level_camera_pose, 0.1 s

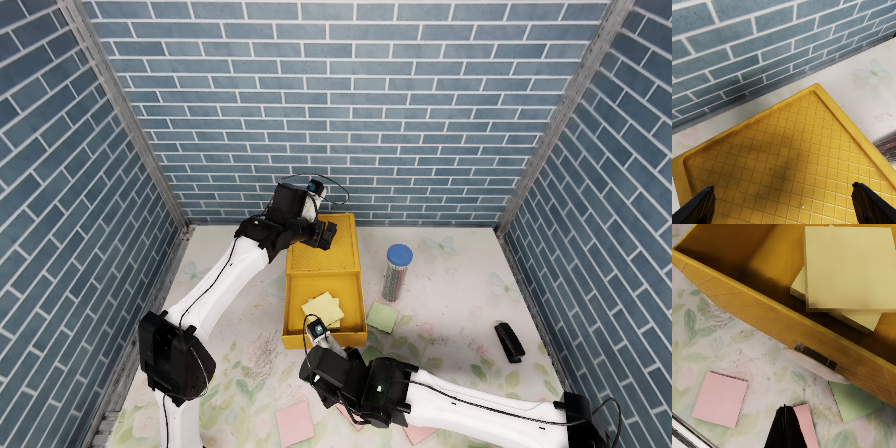R -17 704 251, -31 79 53, 84 -3 54, 0. L -50 615 571, 37 63 68, 88 0 -47, 93. Camera 888, 0 73 68, 100 0 0
R496676313469579553584497554000 L488654393537563568588500453093

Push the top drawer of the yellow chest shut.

R495673313466577554585500553000 L487654393537563568588500453093
